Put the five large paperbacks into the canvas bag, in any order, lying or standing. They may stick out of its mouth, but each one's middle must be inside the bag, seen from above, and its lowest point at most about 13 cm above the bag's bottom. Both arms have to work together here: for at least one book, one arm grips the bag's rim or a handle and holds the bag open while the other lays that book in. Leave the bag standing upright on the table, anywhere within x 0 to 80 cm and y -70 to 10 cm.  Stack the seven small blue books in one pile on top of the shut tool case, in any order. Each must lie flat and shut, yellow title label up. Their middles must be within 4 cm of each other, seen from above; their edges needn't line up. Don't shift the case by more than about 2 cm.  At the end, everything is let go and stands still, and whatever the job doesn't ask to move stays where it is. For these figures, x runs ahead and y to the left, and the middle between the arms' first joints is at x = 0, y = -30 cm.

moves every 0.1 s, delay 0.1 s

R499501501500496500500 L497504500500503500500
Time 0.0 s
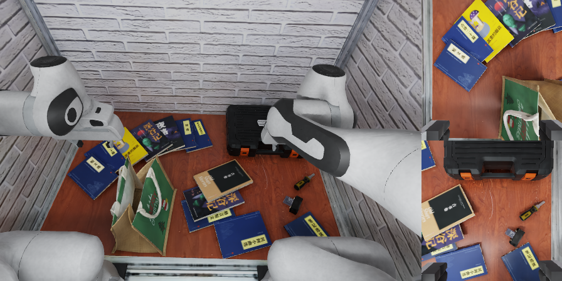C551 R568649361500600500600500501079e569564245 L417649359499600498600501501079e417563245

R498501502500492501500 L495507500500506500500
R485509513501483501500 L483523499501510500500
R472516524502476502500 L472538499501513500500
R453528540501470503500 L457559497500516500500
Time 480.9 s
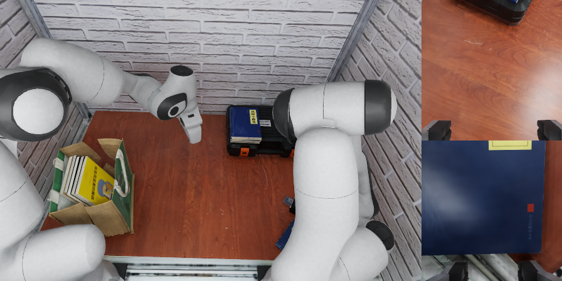C551 R619723292508599494568499574043e564583336 L483681402500600500543500410077e420570321

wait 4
R498501502
R495501504
R492502508
R490502511500499501500
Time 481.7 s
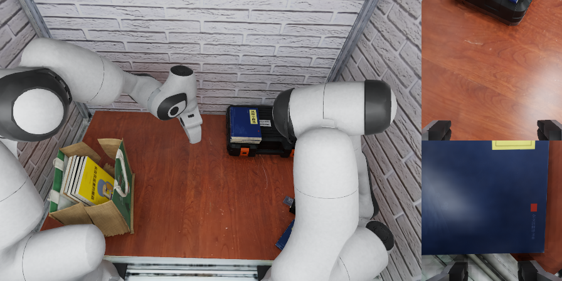C551 R618724291508599493567500574043e564583336 L483681402500600500543500410077e420570321

R488502515501499501500
R488501518501499500500e484496494
R487500519501499500500e483494492
R486500520501499501500
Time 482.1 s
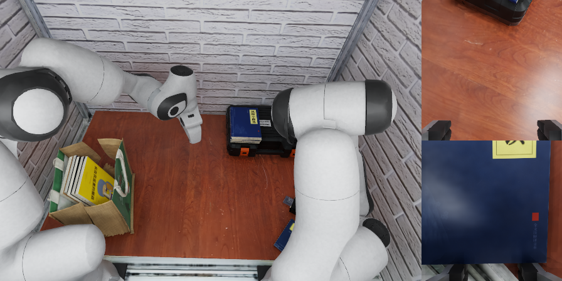C551 R616724294506600494565500576043e563582335 L483681402500600500543500410077e420570321

R485500519501499501500
R485500519501499501500
R485500518502499501500
R485499518502499501500
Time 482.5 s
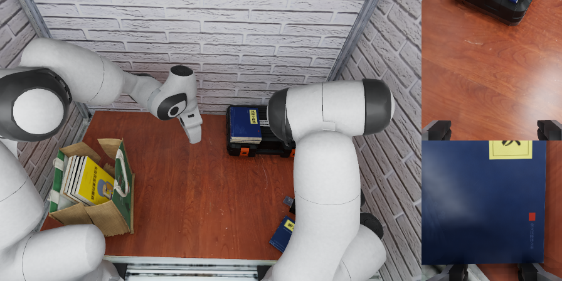C551 R612724299505600495562500578043e560580333 L483681402500600500543500410077e420570321

R484499518502499501500
R484499518501500501500
R483500518501500501500
R483500518501499502500
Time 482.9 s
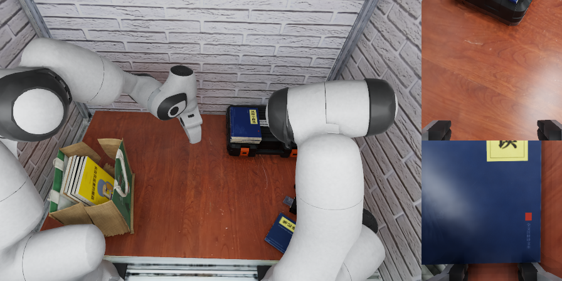C551 R609724303504600497560500580043e559578330 L483681402500600500543500410077e420570321

R484500518e500491490
R484500518501499501500e501492490
R484500518502500501500
R484500518
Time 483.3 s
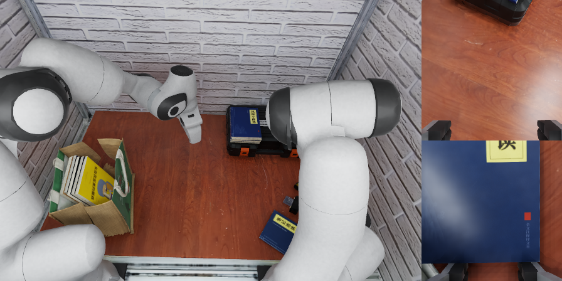C551 R605724307502600498556501583043e558576328 L483681402500600500543500410077e420570321

R484500517502502501500
R483500516502503501500
R483501516502503501500
R482501516501503500500
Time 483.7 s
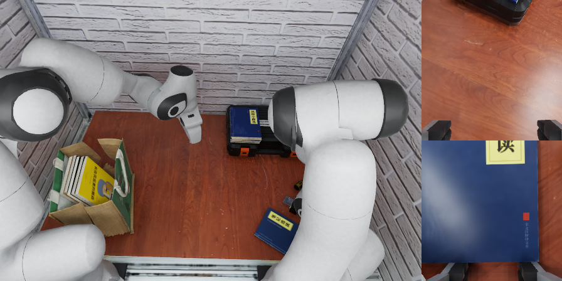C551 R601724310500600499555501584043e558574325 L483681402500600500543500410077e420570321

R482501516501503499500
R481501516500503499500
R481501516e493499496
R480501515e494499497
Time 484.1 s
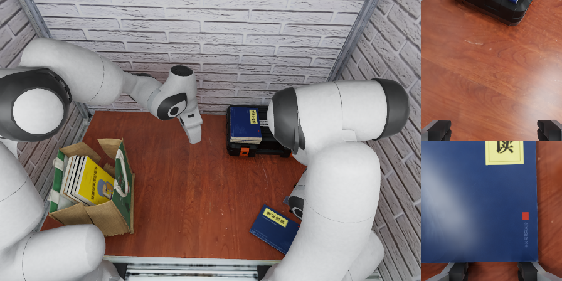C551 R597724314499600499555501584043e558573324 L483681402500600500543500410077e420570321

R481501515501503499500
R481501515501503499500
R482501514501503499500
R481501514501503499500
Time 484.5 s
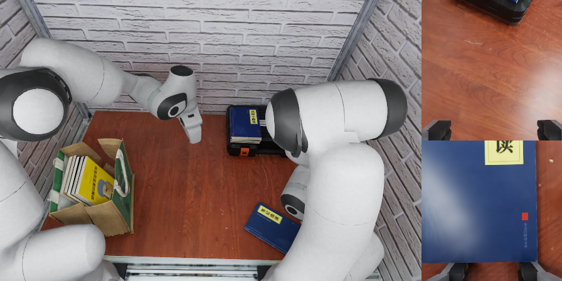C551 R593724317499600499554501584043e556573322 L483681402500600500543500410077e420570321

R480501514501503499500
R479501514501503499500
R479501513500503499500
R478501513500503499500e493501499
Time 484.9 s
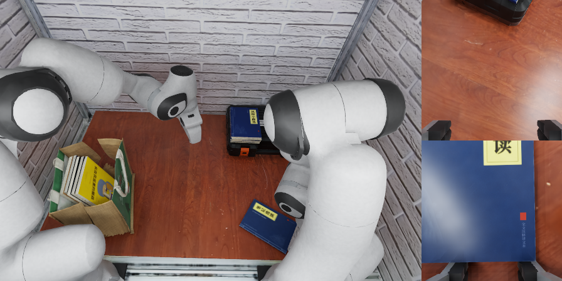C551 R589724320499600500553501585043e555572321 L483681402500600500543500410077e420570321

R478502512500504499500
R478502511501505500500
R479502510501506500500
R480502509501506500500
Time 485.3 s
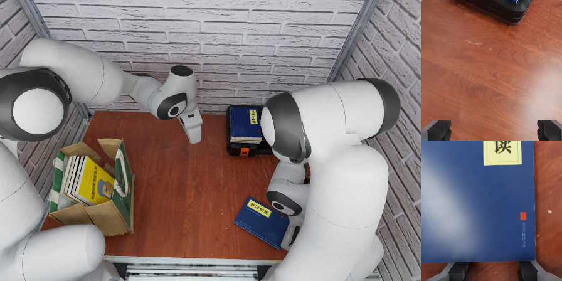C551 R583724324500600500553500585043e553572320 L483681402500600500543500410077e420570321

R483502507500505500500
R484502506500505500500
R485502505500505500500
R485502505500506500500
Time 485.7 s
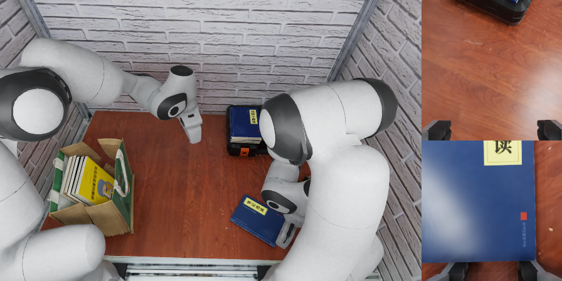C551 R580724325500600500553500585043e552572320 L483681402500600500543500410077e420570321

R487502504500505500500
R486502504500505500500
R486502505501505500500
R486502504501505500500
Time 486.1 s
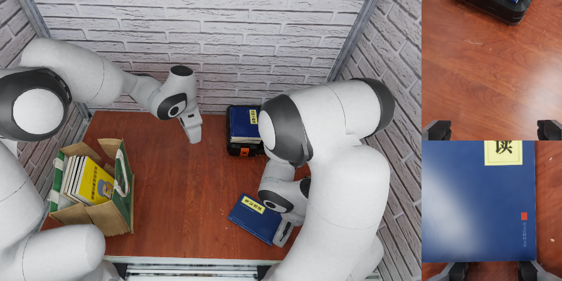C551 R577724326500600500554500584043e552572320 L483681402500600500543500410077e420570321

R488502503500505500500e500502503
R490502502500505500500e501502504
R491502501500505500500
R494503501500505500500
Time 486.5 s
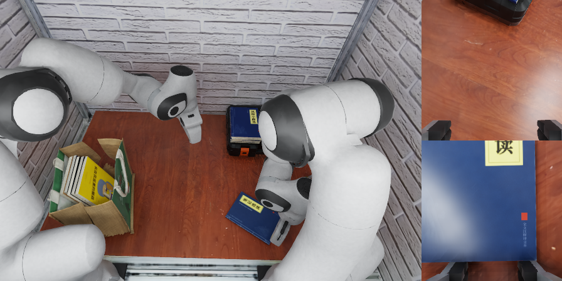C551 R575724327500600500555500584043e552572320 L483681402500600500543500410077e420570321

R494503501500504500500
R494503501500504500500
R495503500500503500500
R497502500
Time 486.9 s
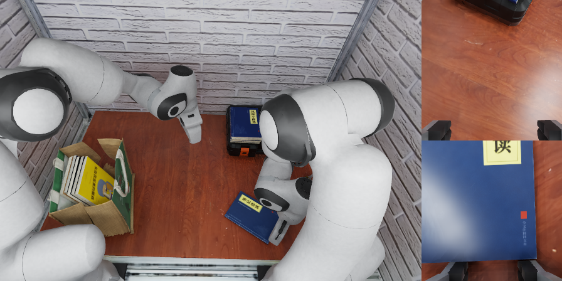C551 R575724327500600500557500582043e552572320 L483681402500600500543500410077e420570321

R499502500
R500502499
R501502499
R501502499
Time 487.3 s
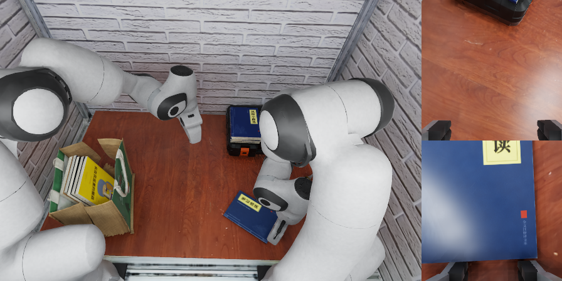C551 R574724328500600500558500581043e552572320 L483681402500600500543500410077e420570321

R501502499
R501502499
R501502499
R501502499
R501502499
R501502499
R501502499
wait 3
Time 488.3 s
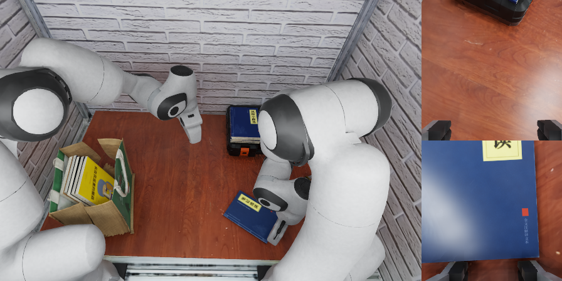C551 R574724327500600500558500581043e552572320 L483681402500600500543500410077e420570321

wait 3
R500498500501499501500
R500496500501497501500
R500495500500496501500
R500493500500495501500
R500493500500495500500
R500493499501497500500
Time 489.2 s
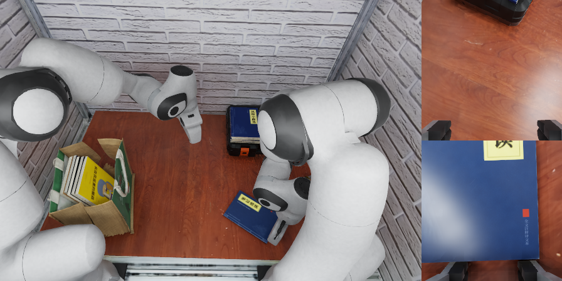C551 R574724327500600499557500582043e552573321 L483681402500600500543500410077e420570321

R500493499
R500494499
R500494499
R500494499
R500494499
R500494499
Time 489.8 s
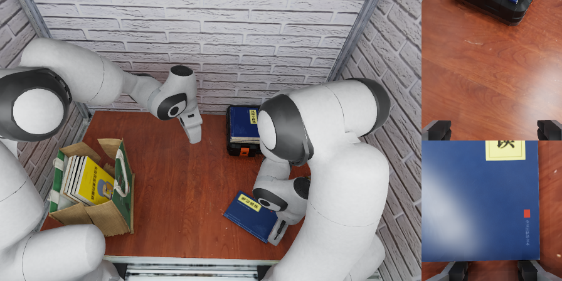C551 R574724327501600499556500583043e552573321 L483681402500600500543500410077e420570321

R500494499
R500495499
R500497500
hold
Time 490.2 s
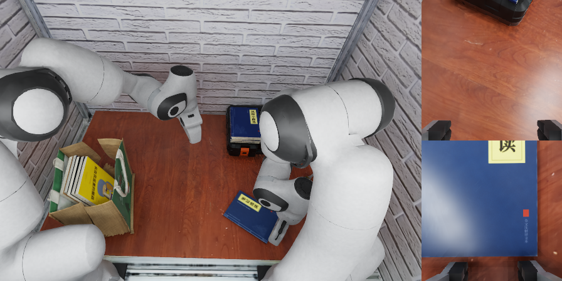C551 R574723327501600500555500584043e552571319 L483681402500600500543500410077e420570321

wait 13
R500503500
R500504500
R500504500
R500504501
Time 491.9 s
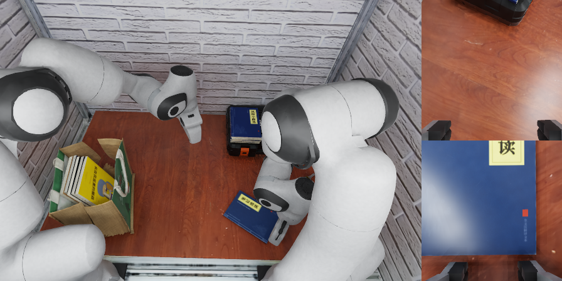C551 R574722327500600500555499584043e552571318 L483681402500600500543500410077e420570321

R500504501
R499503502
R499503501
R498502501
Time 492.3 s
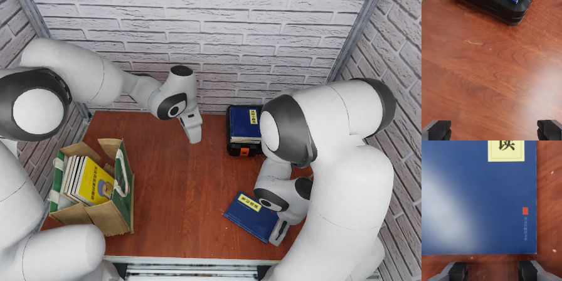C551 R574723327501600500555500584043e552571319 L483681402500600500543500410077e420570321

R498501500
hold
hold
hold
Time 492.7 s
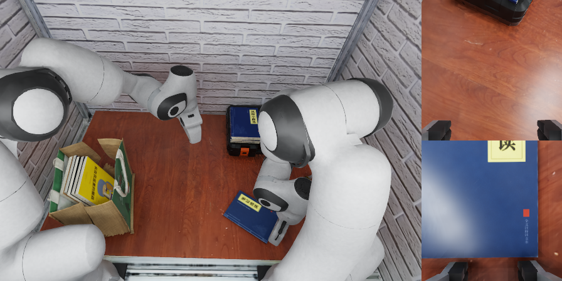C551 R574724327501600500555500584043e552572320 L483681402500600500543500410077e420570321

R497499502
R495499503
R490499505
R486499506500501501500
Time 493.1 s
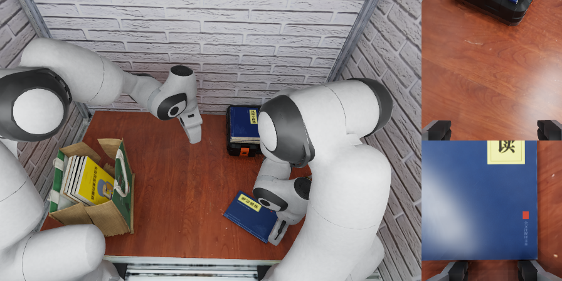C551 R574724328500600501555499584043e551572319 L483681402500600500543500410077e420570321

R482499507499502500500
R479499507499504500500
R479498508499504500500
R482498508499505499500
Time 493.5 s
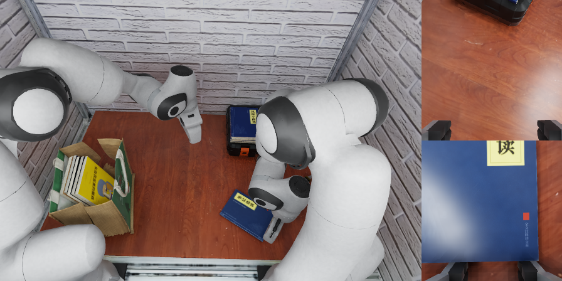C551 R569724330499600501555500584043e550572319 L483681402500600500543500410077e420570321

R484498509499505499500
R485498509499505499500
R485499510499505499500
R485499510499505499500
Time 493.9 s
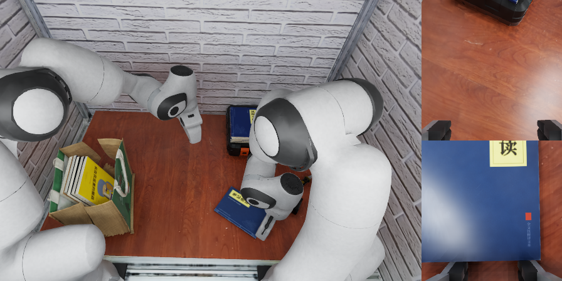C551 R563723331499600500557500582043e549572319 L483681402500600500543500410077e420570321

R484500511500505500500
R484500512500505500500
R484500511499505499500
R483500512499505499500
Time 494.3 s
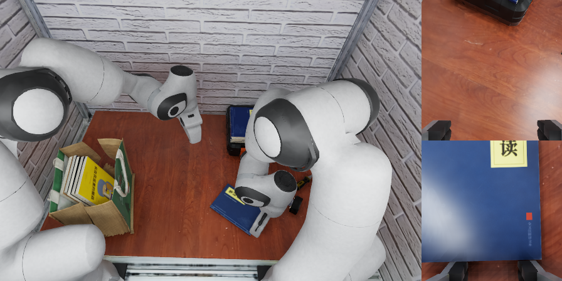C551 R559723334499600501559500580043e549572319 L483681402500600500543500410077e420570321

R484500512499505499500
R485500513499505499500
R486499513500505499500
R485499514500505499500
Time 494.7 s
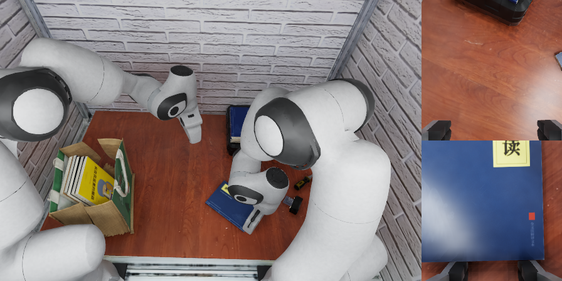C551 R554723336499600500562500579043e549573320 L483681402500600500543500410077e420570321

R484499514500505499500
R483499514499505499500
R483500514499505499500
R485499514500506499500
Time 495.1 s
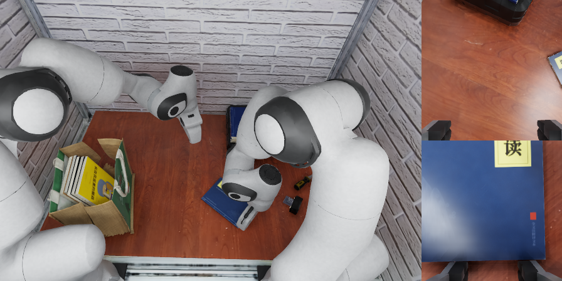C551 R549723339499600500564500577043e549574322 L483681402500600500543500410077e420570321

R486499514500506499500
R485499514500506499500
R484498514500506499500
R483498515500506499500
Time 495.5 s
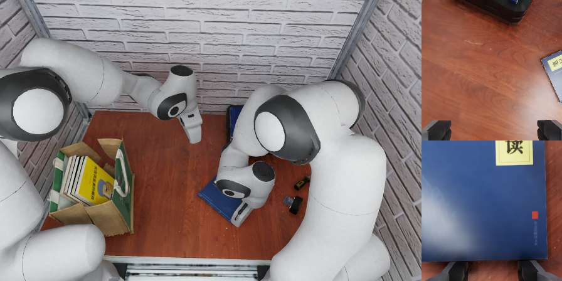C551 R544724341500600500566500575043e549576325 L483681402500600500543500410077e420570321

R484498515500506499500
R483498516500506500500
R484499516500506500500
R484499516500506500500
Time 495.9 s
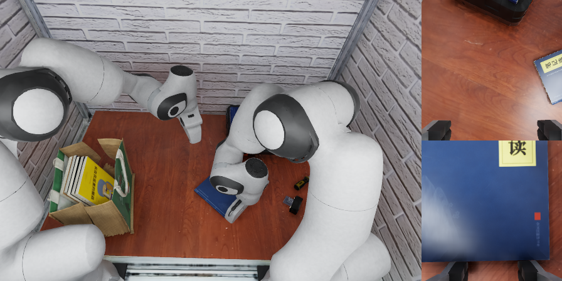C551 R540724344500600500568500573043e549578326 L483681402500600500543500410077e420570321

R489498513500505499500
R490498512500505499500
R491497511499505499500
R492496511500505499500
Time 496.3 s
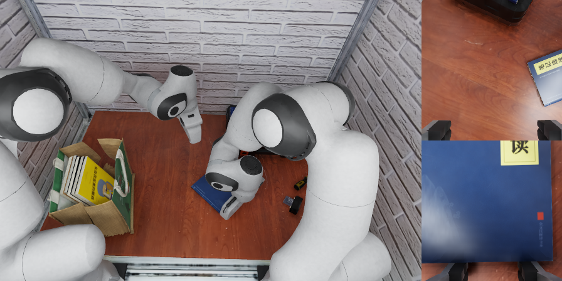C551 R536724347499600500569500572043e549579329 L483681402500600500543500410077e420570321

R493496510500505499500
R494496510500504499500
R493495510500504499500
R493495510500504499500
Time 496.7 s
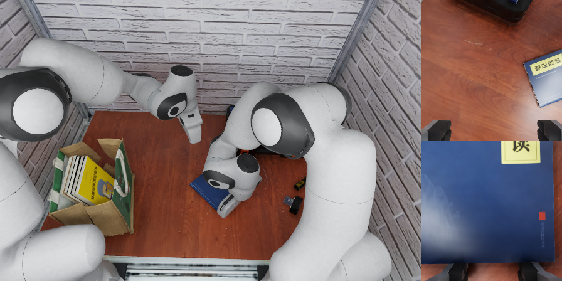C551 R534724348499600500571500571043e549581330 L483681402500600500543500410077e420570321

R495495509500504499500
R498495507500504499500
R499495506500503499500
R500494505500503500500
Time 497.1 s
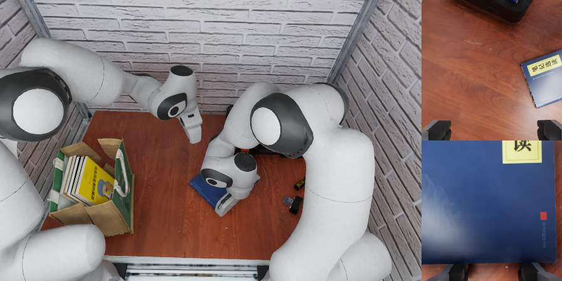C551 R532725349500600500571501570043e549582331 L483681402500600500543500410077e420570321

R500494505500503500500
R501495505
R501496504
R501498502
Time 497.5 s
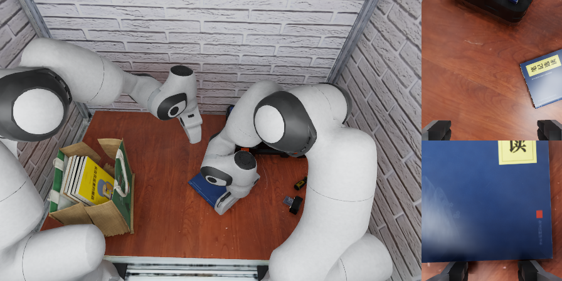C551 R532724350499600499573501569043e550582332 L483681402500600500543500410077e420570321

hold
hold
hold
R502494498
R503488497
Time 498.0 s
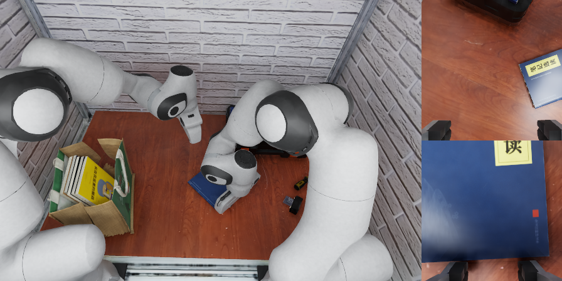C551 R532723351499600499574501568043e551581332 L483681402500600500543500410077e420570321

R504471495501499499495
R506455495501500500495
R507446495502500501494
R509442496503499501496
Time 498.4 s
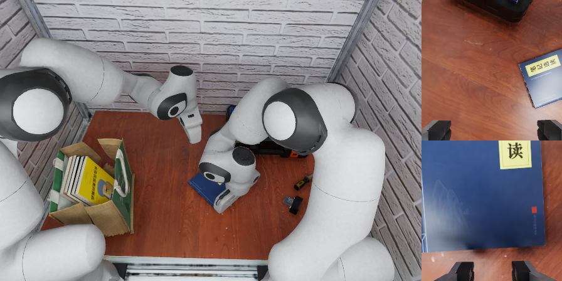C551 R532719349501600497574501567033e554580331 L483681402500600500543500410077e420570321

R511453497504498501494
R511465495503498501495
R508480493503498500500
R507489492
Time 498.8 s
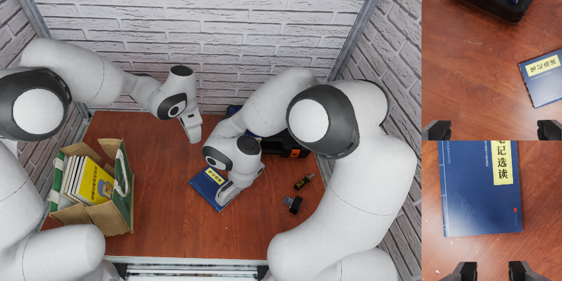C551 R533705350500600499574501567027e562573324 L483681402500600500543500410077e420570321

R505495492
R504496493
R504496494
R503496495
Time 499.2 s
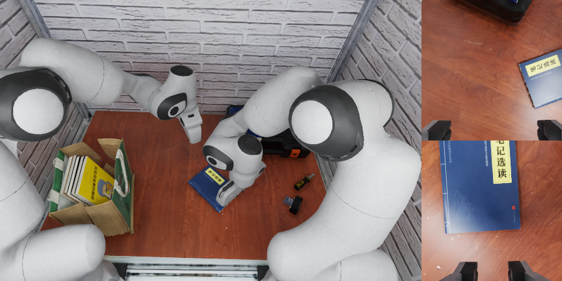C551 R533704349500600499574500567026e562572322 L483681402500600500543500410077e420570321

R503496496
R503496498
R502497500
hold
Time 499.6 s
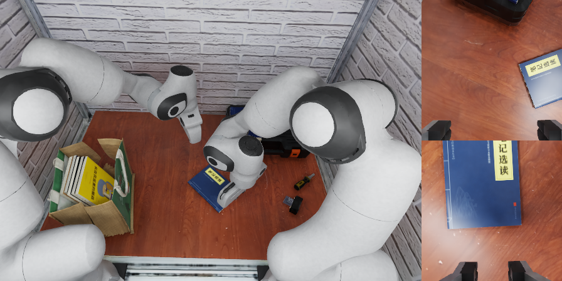C551 R534703348501600500573500568026e562571321 L483681402500600500543500410077e420570321

hold
R500502501
R500503501
R500503501
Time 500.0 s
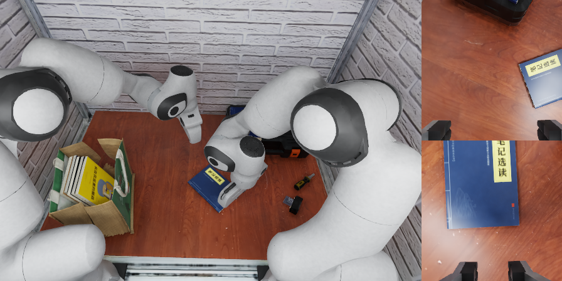C551 R534702348500600501573499568026e562570319 L483681402500600500543500410077e420570321

R499502500
R498502500
R498502499
R498502499
R498502499
R498502499
R498502500
R499502500
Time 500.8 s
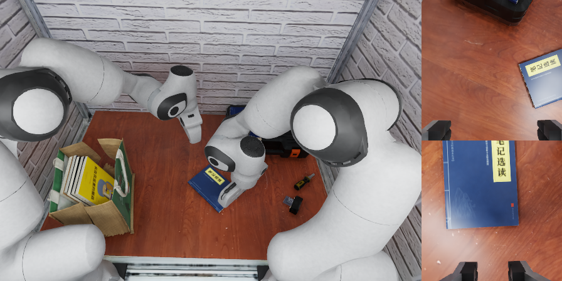C551 R534702348500600501573499568026e562570319 L483681402500600500543500410077e420570321

R499502500
hold
hold
R500500503e502502503
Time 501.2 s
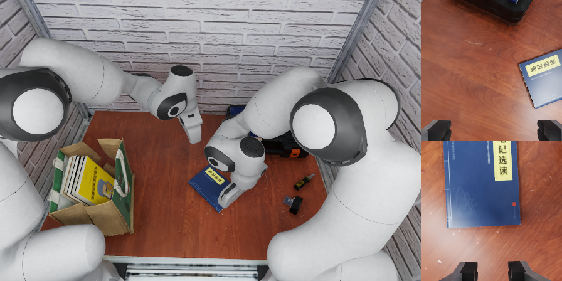C551 R534703348500600501573499568026e562570320 L483681402500600500543500410077e420570321

R500500505501499500500e502501502
R502500509502498501500e503501502
R504501513503497501500e504501502
R505502519505495501500e505501502
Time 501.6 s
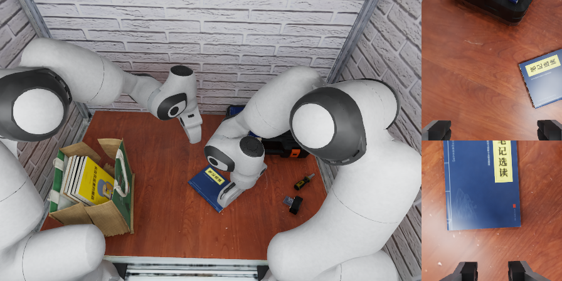C551 R534703348500600501573500568026e562570320 L483681402500600500543500410077e420570321

R507504525507494502500e506501502
R507505529508493502500e507501503
R507505532509493503500e508501503
R505504534510492504500e509501503
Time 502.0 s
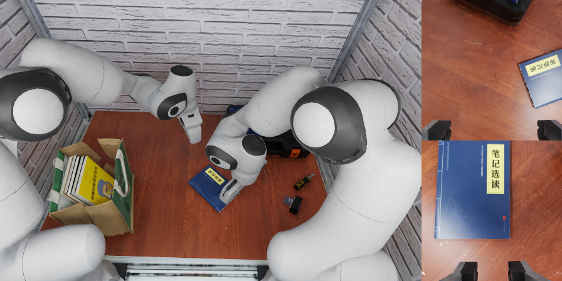C551 R534703354498600506569497572026e562570320 L483681402500600500543500410077e420570321

R503503536510491505500e509501502
R500502537510490505500e510501502
R497500537510488506500e510500502
R493499539510487507500e511500502
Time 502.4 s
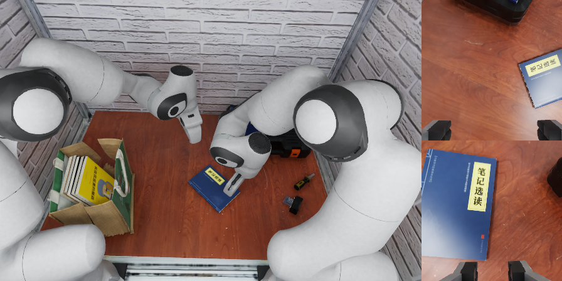C551 R536705366493598517560491579026e564571322 L483681402500600500543500410077e420570321

R490497539510486508500e512500501
R487496539510485508500e513500501
R484495537509484509500e514500501
R481494533508483509500e514500500
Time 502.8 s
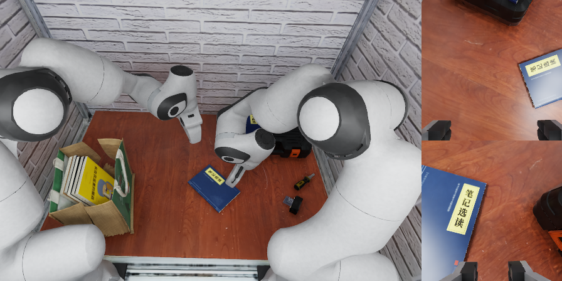C551 R534704379483595526549485586026e567572323 L483681402500600500543500410077e420570321

R479493530507482509500e513500499
R477492525506481509500e512499498
R475491517504479508500e512498497
R475490513503479507500e513498497
